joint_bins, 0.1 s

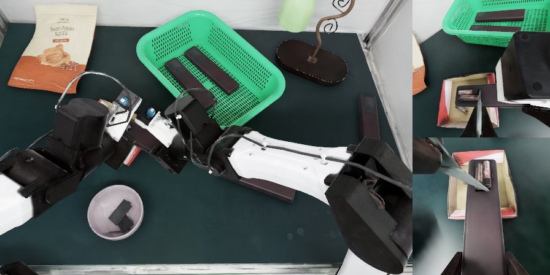R joints 48 109 67 -5 -8 -8, 312 76 78, 35 59 -73, 86 -51 0, 47. L joints -32 69 42 -14 -11 13, 317 150 155, 73 -23 -64, -50 -82 -28, 4. Camera -7 6 728, 47 -5 -88, -1 -100 5

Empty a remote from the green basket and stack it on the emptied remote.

128 128 128 128 128 128 0 136 124 137 114 143 125 0
